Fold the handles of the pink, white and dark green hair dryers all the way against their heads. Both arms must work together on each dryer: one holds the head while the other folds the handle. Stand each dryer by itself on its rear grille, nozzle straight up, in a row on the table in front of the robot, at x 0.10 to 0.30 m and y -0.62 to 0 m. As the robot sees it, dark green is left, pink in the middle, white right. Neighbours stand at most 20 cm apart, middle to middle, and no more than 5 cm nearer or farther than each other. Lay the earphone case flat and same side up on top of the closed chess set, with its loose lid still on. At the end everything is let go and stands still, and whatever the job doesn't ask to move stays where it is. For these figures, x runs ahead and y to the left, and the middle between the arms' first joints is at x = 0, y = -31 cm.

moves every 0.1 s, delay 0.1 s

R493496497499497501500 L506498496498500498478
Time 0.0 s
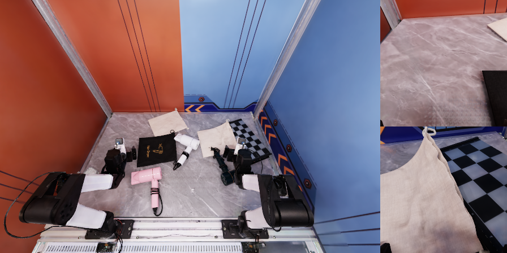C550 R562679362510537592599505488094 L400678360477535591597515518094

R487492494498493502500 L512496492497499496478
R477484489498488504500 L521492484495499494488
R468479486497484506500 L525490477493497492500
R460480481494480507500 L526492470489496491500
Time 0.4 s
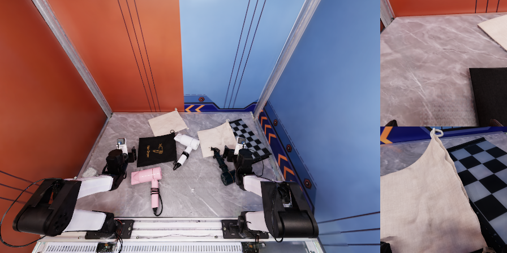C550 R560675360504538592600507493094 L406676358481538591598512515072

R456483478492477507500 L525497464486495491500
R454482476490476507500 L523500461483494492500
R453479476489475507500 L523502457482494492500
R452477473489473506500 L521502454480495493500
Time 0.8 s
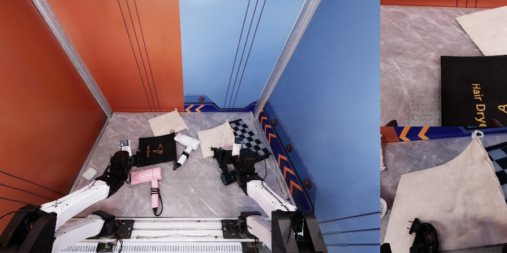C550 R548668353483542589598514513094 L418671349488547588599503513071

R453476471488473506500 L520502451479495493500
R452475466487471506500 L520501448477496494500
R450473463486470506500 L520501444475497495500
R448468458485468506500 L521502438472497496500
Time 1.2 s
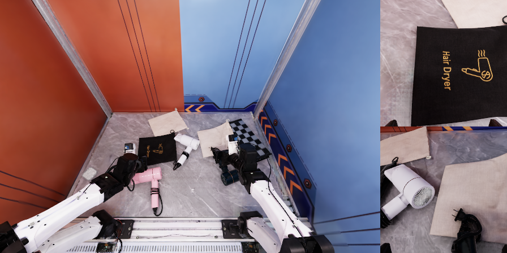C550 R536659346459548578591522535094 L431668336496562579599495509071

R447466454484467507500 L520502433470497497500
R446463448483465507500 L523503425465496498500
R446462444482464508500 L524506419461496500500
R450467444481466507500 L520509418460493504500
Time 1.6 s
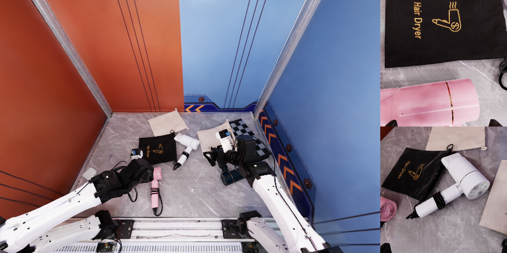C550 R520646336435552555575532558094 L445666318505580560599490505071

R456472446481468507500 L513509420461491507500
R466478452484474505500 L503507431467490509500
R474481459486479505500 L498504442473489509500
R484487471491486503500 L490501461482491508500
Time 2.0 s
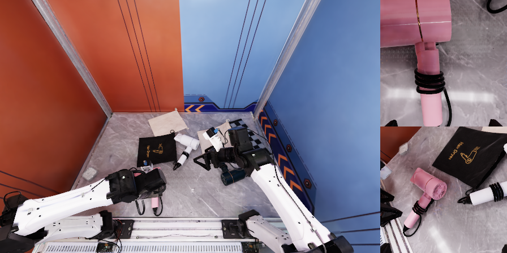C550 R508637323420555525554546571094 L456667297504595530599493509071

R491491481494491503500 L487499477489493507500
R496494488497494502500 L486498488494495506500
R497494491498496502500 L488497493496496506500
R496493494500496502500 L489497495497498505500
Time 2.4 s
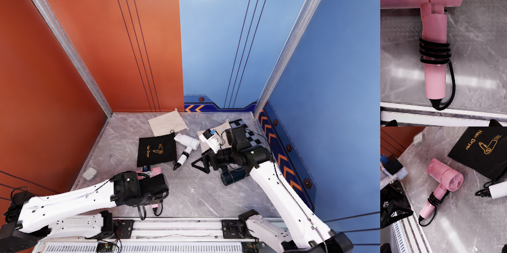C550 R505636319418555516548551571094 L456668290500598520599497514071

R496492495500497502500 L490497496498498505500
R497493496500497502500 L490498496498499504500
R498495497 L493499497499499503500
R499498498 L495500499
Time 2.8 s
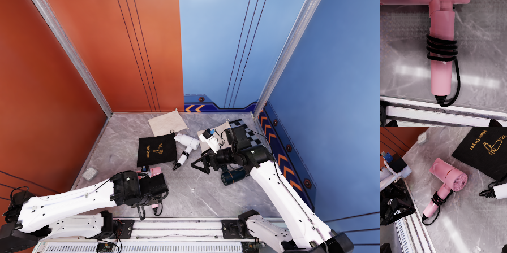C550 R505634317417554514546552572094 L454668289497598518599500516071

L498500500
hold
hold
hold
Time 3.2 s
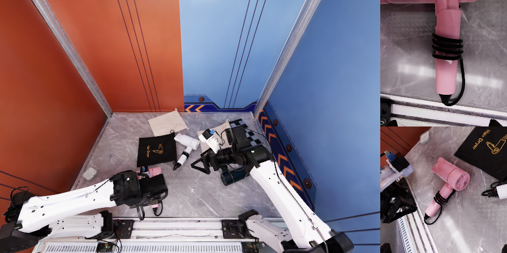C550 R505634317417554513545553572094 L453668289496598517599502516071

L501517504500501500500
L502535508500502500500
L501555511
L502564513500504500500
L507555513501504497500
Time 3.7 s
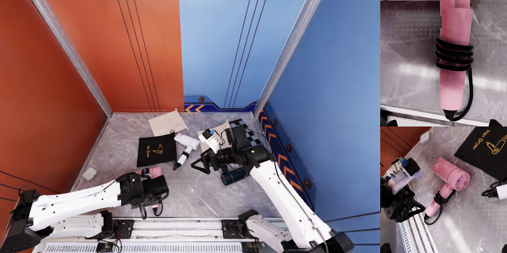C550 R505634317417554513545552572094 L451678290492598516598505517071

L510544513502504495500
L512529511503503494500
L509522509502503495500
L506515506502503497500
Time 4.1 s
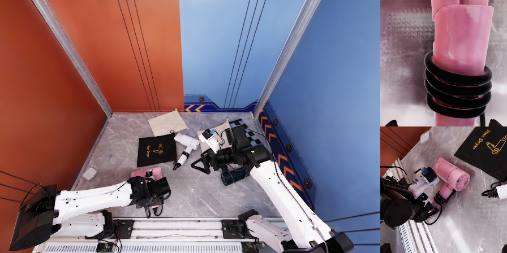C550 R505634317417554513545552572094 L451691293494598516599504516071

L503512504501502498500
L501509502
L499508501
L497507500
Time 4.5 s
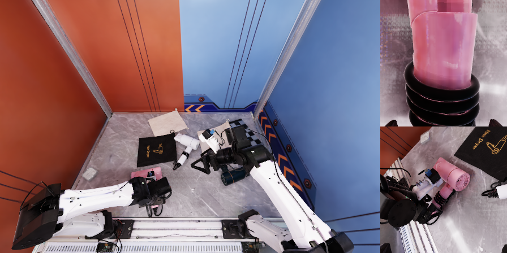C550 R505634317417554513545552572094 L453693294497598518599501516071

L496507499
L496507499
L496507499
L497505499
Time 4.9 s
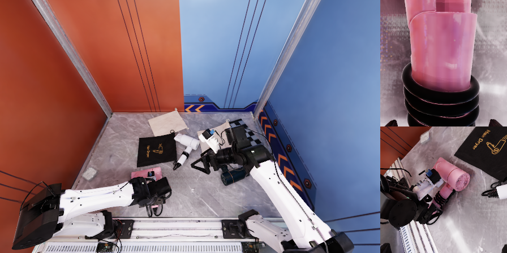C550 R505634317417554513545552572094 L453693294497598518599501515071

L498503500
hold
hold
hold
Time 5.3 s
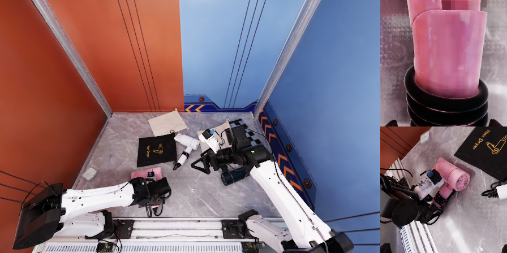C550 R505634317417554513545552572094 L453694294496598518599501514071

hold
L500500499500500500460
L500500499500500500460
L500500499500500500460
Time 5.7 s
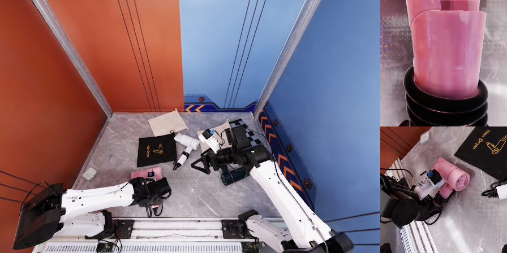C550 R505634317417554513545552572094 L453695294496598518599501514043

L500500500500500500466
L500500499500500500467
L500500499500500500467
L500500499
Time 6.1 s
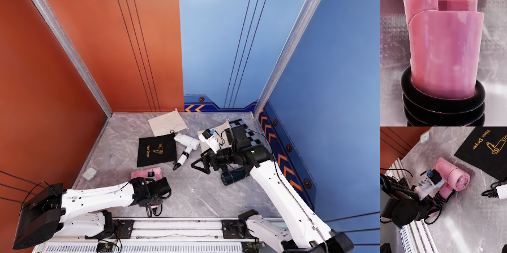C550 R505634317417554513545552572094 L453695294496598518599501514033

L499500500
L499500500
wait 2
L500487499
L500474499
L500452500
L502432504
L505433516509509499490
L501445523514519501490
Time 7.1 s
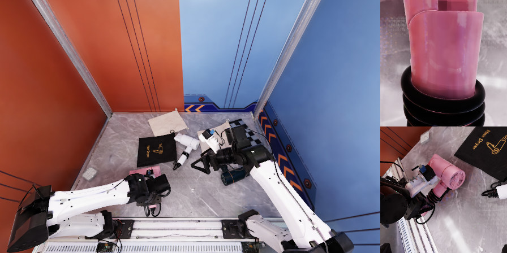C550 R505634317417554513545552572094 L454683293497599514599501513033

L496466528518528506490
L497475535522532507490
L503476541525534506490
L508476545528535504490
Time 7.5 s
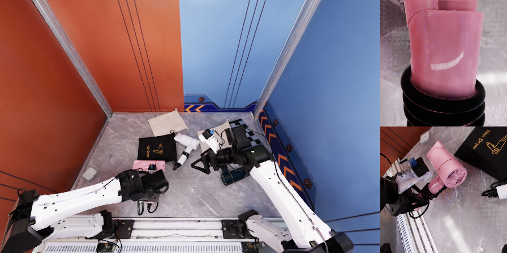C550 R505634317417554513545552572094 L453676296498598522599504489033

L510477545529535504490
L512476546530534503490
L515473546531534503490
L517470546531534502490
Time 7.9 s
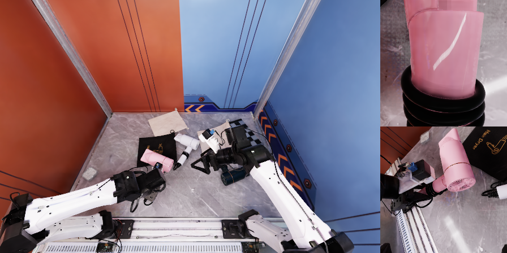C550 R505634317417554513545552572094 L452675303503593536589514456033

L519468545532533501490
L520466544532532500490
L522465542532532500490
L524462541532531499490
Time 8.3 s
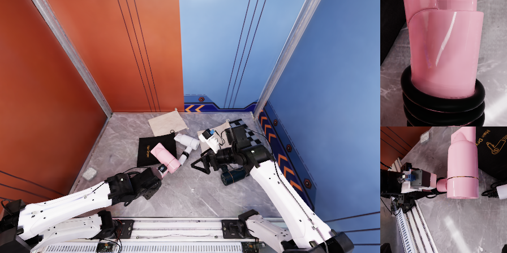C550 R505634317417554513545552572094 L453675310511587547567528431033

L526460540533531499490
L527458539533531498490
L529457537533531497490
L531455536533532496490
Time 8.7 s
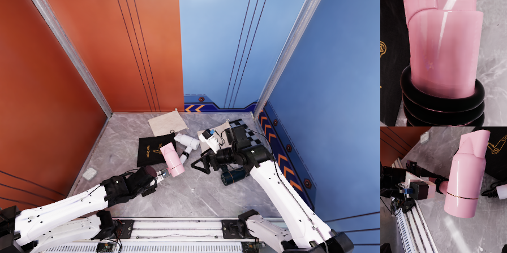C550 R505634317417554513545552572094 L453675315520581555538546420033

L532454534534533496490
L533452533535534496490
L533449531535532495490
L533447529535529494490
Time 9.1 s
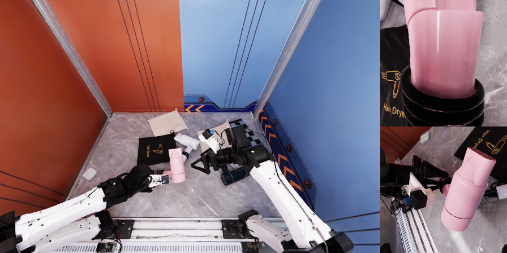C550 R505634317417554513545552572094 L454676319530574560506561421033

L532445527533525492490
L530445525530521490490
L528445523525514487490
L526446520521509485490
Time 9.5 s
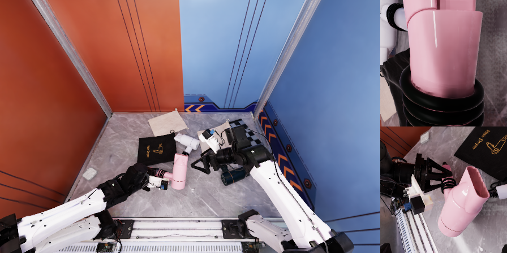C550 R505634317417554513545552572094 L456676322539568562483571432033

L524448518518506483490
L523450517516503482490
L521452516514502482490
L521452516514502482490
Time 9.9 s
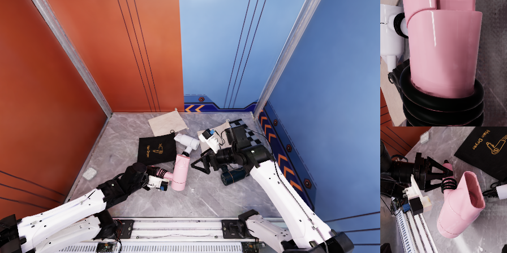C550 R505634317417554513545552572094 L457674323542566563478574437033

L520454516513501483490
L517459515512501486490
L514467513510500488490
L511472512508499491490
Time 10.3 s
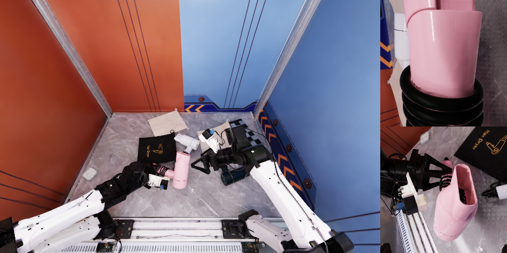C550 R505634317417554513545552572094 L460669324548559565483579441033

L508478509506499493490
L506483507504499494490
L503491504503499496490
L501498502
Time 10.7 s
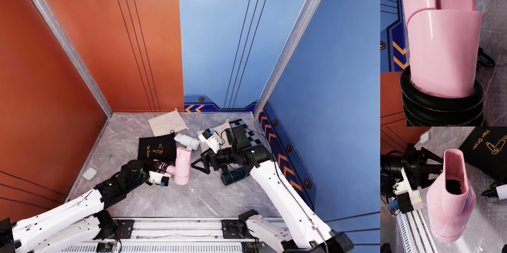C550 R505634317417554513545552572094 L462663327552552568488583446033

hold
L498504499
L498505499
L498505499
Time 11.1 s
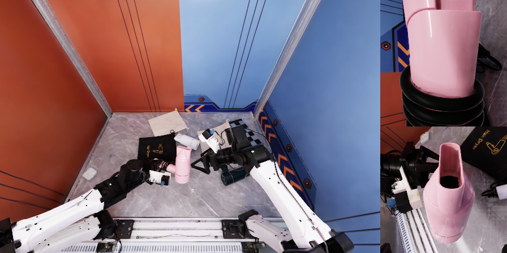C550 R505634317417554513545552572094 L463662327552550569490584447033

L498505499
L498504499
L498504499
L498504499
L498504499
L498504499
L498504499
L498503499
L499502499
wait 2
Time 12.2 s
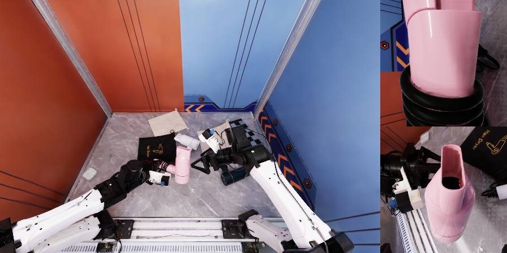C550 R505634317417554513545552572094 L463662327552550569490584446033

hold
R489506504
R478513508
R467521510
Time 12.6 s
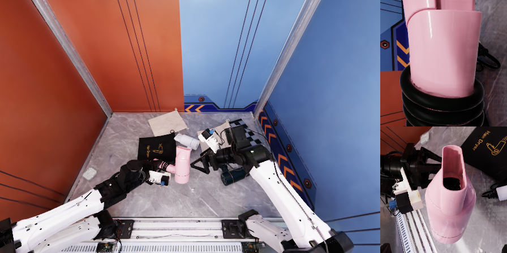C550 R503634317416553513544552573094 L462662327552550569490584447033

R464529511498501499500
R468527512498503499500
R473521512500504500500
R483514511501504500500
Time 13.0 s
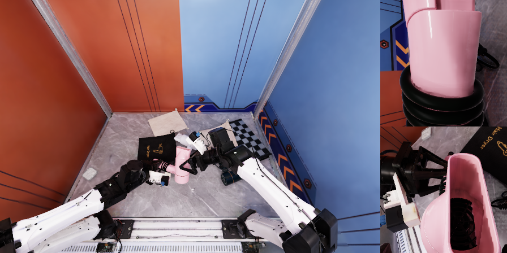C550 R492641319417555509543553574094 L462663327552551569490584446033

R490510508501503500500
R496508506
R498507502
R500507500
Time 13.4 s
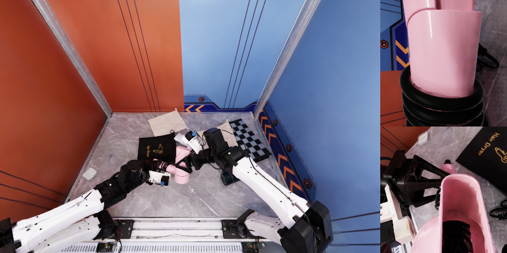C550 R488643321417554512544551574094 L462663327552551569490584446033

R500508499
R501508499
R501508499
R501508499
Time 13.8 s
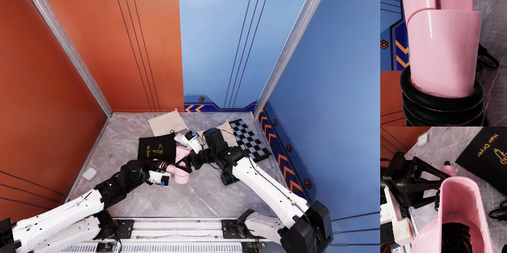C550 R488643321417554513544551574094 L462663327552551569490584446033

R500506499
R500503499
hold
hold
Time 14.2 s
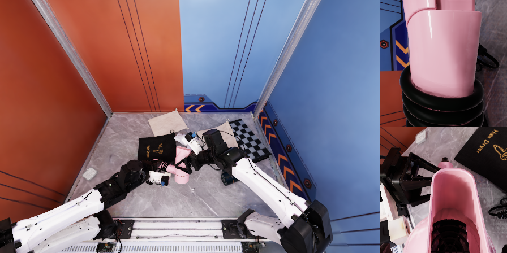C550 R488645321417555512545552573094 L462663327552551569490584446033

hold
R500500500500500500460
R500500500500500500460
R500500500500500500460
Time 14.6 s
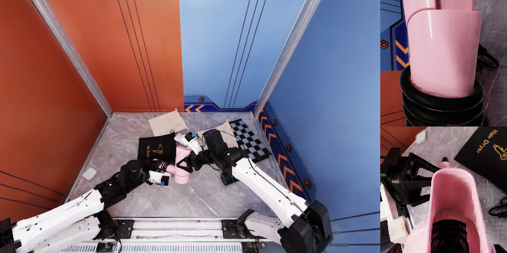C550 R488645321417555512545552573070 L462663327552551569490584446033

R500500499500500501460
R500499499500500501460
R500499500500500501460
R500498500
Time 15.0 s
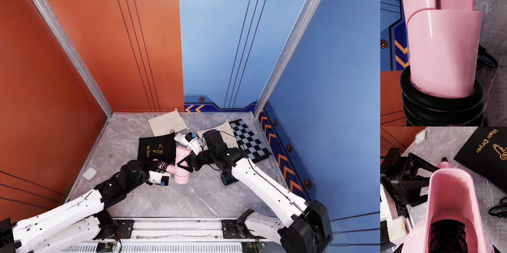C550 R488645321417555512545552573065 L462663327551551569490584446033

hold
R500498500
R500498500
R500498500
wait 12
L500499501500500500519
L500499501500500500519
L500499501500500500518
R499497500 L499505498498501503500
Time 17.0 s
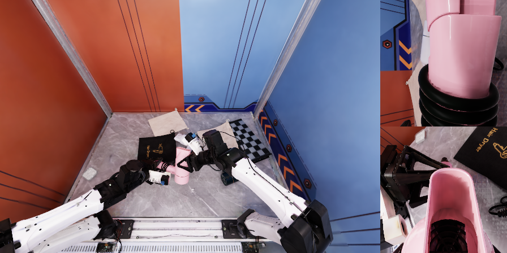C550 R488646321417555512545553572065 L463661327552549570492585447051

R499497500 L499506498498501503500
R500497500 L499506498498501503500
R500497500 L499506498498501503500
R499498500 L493500490498501503500
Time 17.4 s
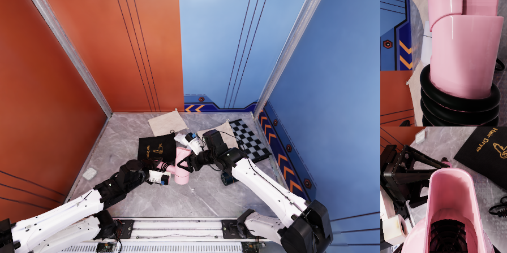C550 R488645321417555512545553572065 L463661328552549570492585447052

R499498500 L487494481498501503500
L482490476
L480490475
L482511477498501504500
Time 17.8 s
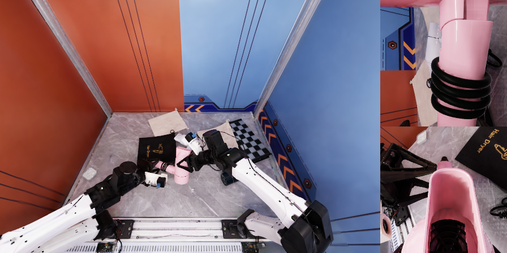C550 R488645321417554512545553572065 L460655323554545571494586450052

R500499501 L482540476494501508500
R499498502 L481568473492502512500
R499498502 L481582470492503514500
R499497501 L481575473494503513500
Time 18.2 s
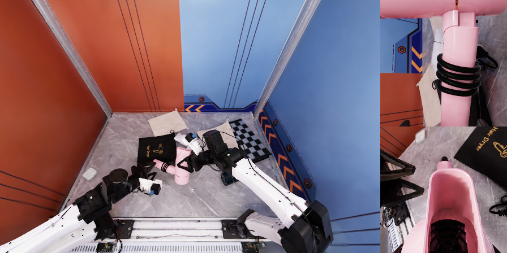C550 R488646321417555512546553572065 L457657316558542569494587452052

R499497501 L483561478496502511500
R499498501 L493548495497501509500
R499498501 L502544508497500509500
R499498501 L512547521497499509500
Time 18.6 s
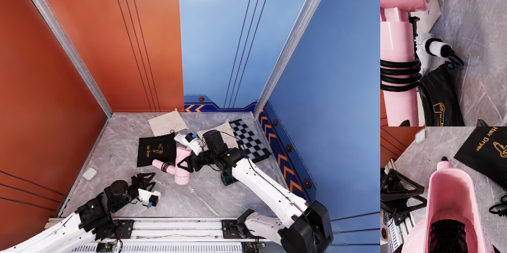C550 R488646321417555512546553572065 L456668311560545567490587451052

R499498501 L517545528498499506500
R499498501 L510526524501502504500
R499498501 L501504518504504501500
R499498501 L495477519507509500500
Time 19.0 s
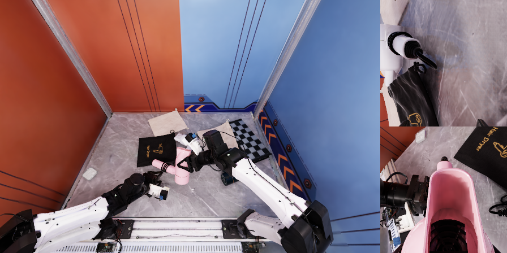C550 R488646321417555512546553572065 L460682319554555564482582445052

R499498501 L493473521506513504500
R499498501 L493477521503518510500
R501502497 L497478518502522514500
R503506493495499497490 L507476515503526515500
